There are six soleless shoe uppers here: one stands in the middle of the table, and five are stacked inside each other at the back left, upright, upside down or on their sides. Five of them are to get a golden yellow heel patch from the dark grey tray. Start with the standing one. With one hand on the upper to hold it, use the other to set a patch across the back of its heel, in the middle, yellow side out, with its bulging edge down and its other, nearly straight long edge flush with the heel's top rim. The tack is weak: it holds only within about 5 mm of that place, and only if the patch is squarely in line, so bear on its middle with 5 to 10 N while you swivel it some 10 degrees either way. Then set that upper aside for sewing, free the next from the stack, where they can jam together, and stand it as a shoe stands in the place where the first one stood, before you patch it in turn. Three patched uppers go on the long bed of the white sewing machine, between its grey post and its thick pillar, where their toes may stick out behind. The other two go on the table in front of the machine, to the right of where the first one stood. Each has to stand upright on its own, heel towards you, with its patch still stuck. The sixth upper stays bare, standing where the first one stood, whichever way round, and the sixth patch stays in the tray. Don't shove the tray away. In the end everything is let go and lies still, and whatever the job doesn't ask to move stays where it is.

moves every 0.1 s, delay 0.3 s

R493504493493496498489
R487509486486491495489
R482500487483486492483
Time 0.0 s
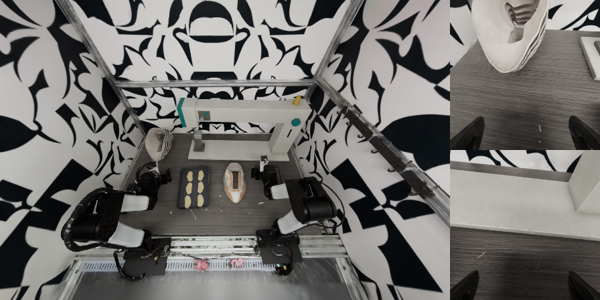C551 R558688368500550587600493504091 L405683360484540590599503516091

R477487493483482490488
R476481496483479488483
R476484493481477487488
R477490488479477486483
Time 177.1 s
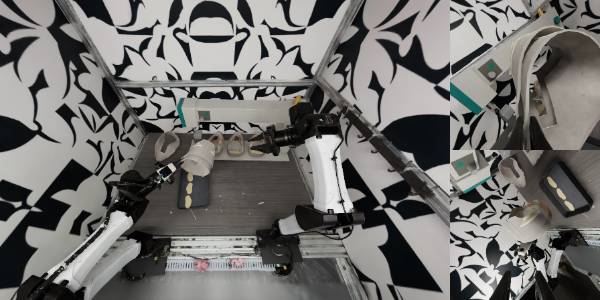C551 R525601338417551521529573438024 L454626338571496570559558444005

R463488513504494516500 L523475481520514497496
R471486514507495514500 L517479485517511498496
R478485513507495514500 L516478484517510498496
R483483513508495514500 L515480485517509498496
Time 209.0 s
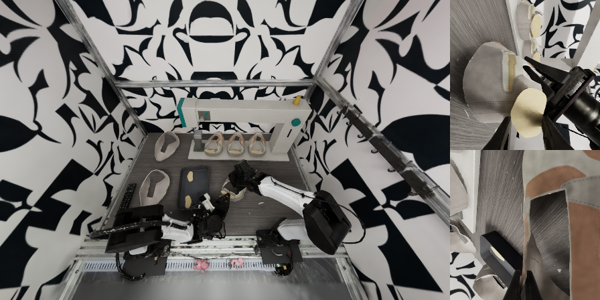C551 R509679341458580543541559430005 L506673316546519586510402516032

L499502515505502500500
R497500497 L499502521507503500500
R496500496498498502497 L498504526509503500500
R493500493497496503497 L496504530509502499500
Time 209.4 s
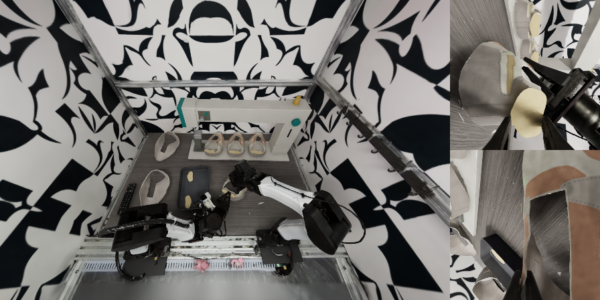C551 R510679342459580545540559430005 L507674318548517586508401515032

R491501489496495504497 L495505532508502500500
R487502484494493504497 L493507534507501501500
R484503479493491505497 L492507532507499504500
R482505474490489506497 L491509530506497506500
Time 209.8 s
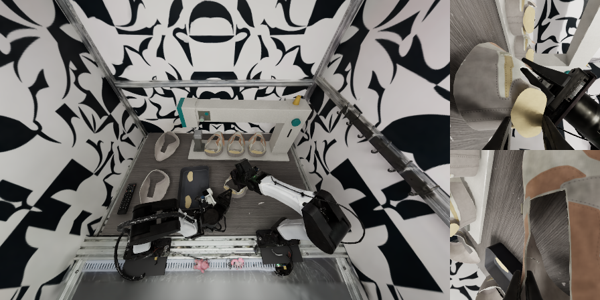C551 R513679346464579550538561431005 L509674323554509584506400507032

R480506469488487506497 L490509525505495509500
R478508467487486507497 L490510522503494510500
R478510464486486506497 L490511520503494512500
R478511463486486506497 L490512519503494513500
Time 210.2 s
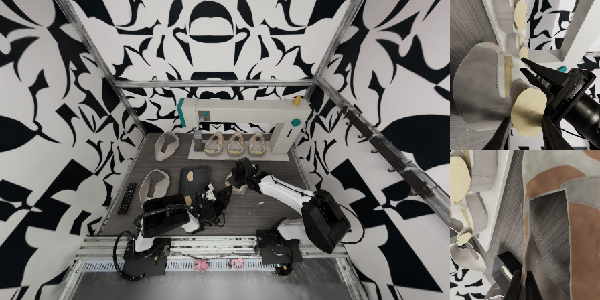C551 R515677350468576557536565433005 L510674327558502581504400499032

R479512462485486506497 L490513518504494514500
R480513462485486505496 L491513517504494515500
R480514461485486505496 L491513517502494513500
R480515460484486505496 L492513516500494511500
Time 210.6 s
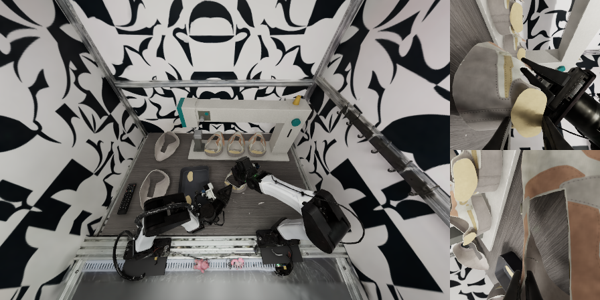C551 R515675351467574558535567435005 L510674328558500581505400496032

R481515460484486505496 L492513516499494508500
R481515460484486505496 L492514516498494507500
R481515460484486505496 L492513516497494505500
R481515460484486505496 L492513516496494504500
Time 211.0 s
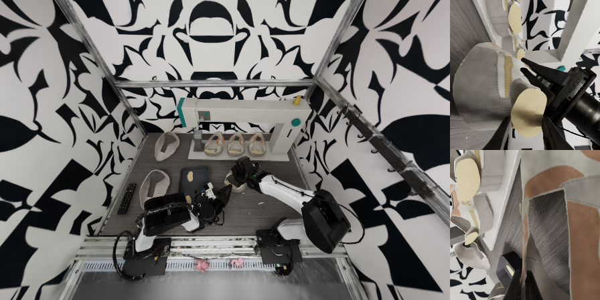C551 R514675352467574559535567435005 L509673329558500582506400495032

R481515460484486505496 L492513516495494502500
R481515460484486505496 L492513516494494501500
R480515460484486505496 L492513516493494499500
R480514461484486505496 L491513516493494498500
R479514461485486505496 L491512517492493497500
R479513461485486506496 L490512517492493496500
R478512462485486506496 L490511518492492496500
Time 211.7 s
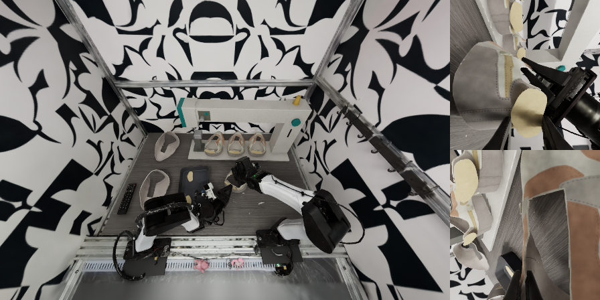C551 R515676351468575558535567434005 L510674328559500581505400497032

R478512462485486507496 L489511518491492495500
R477512462486486507496 L489511518491492494500
R477511463486486507496 L488511518491491494500
R476511462485486507496 L488510519493491497500
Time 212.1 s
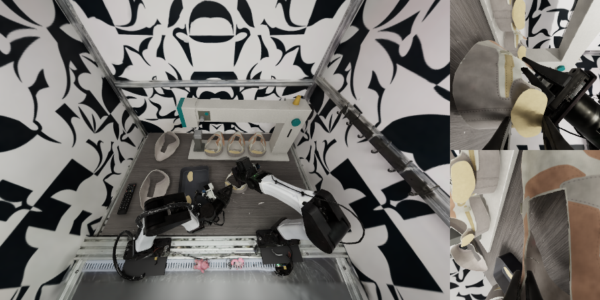C551 R515676351469575558536566434005 L510674328560501580502400500032

R476511463486486507496 L488511519495491500500
R476510463486486508496 L488510519496491502500
R476510463486486508496 L487510519497491504500
R476511463486486508496 L487511519498491505500
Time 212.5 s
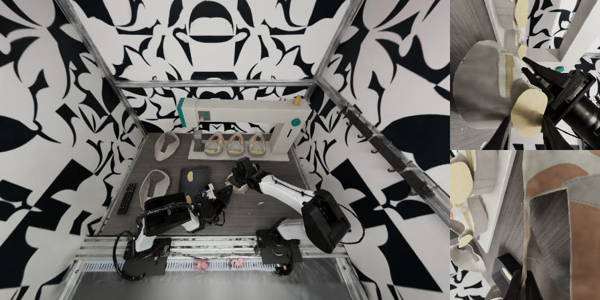C551 R516677351470576557536565433005 L511674328560501580498400502032

R476510463486486508496 L487511519499491507500
R476511463486486508496 L487511519500491509500
R476511463486486508496 L487511519501491510500
R476511463486486508496 L487509511499490510500
R476511463486486508496 L487507504497490510500
R476511463486486507496 L487506500496489510500
R478511464486486507496 L487506497495490510500
R480511465487488506496 L488506496495492509500
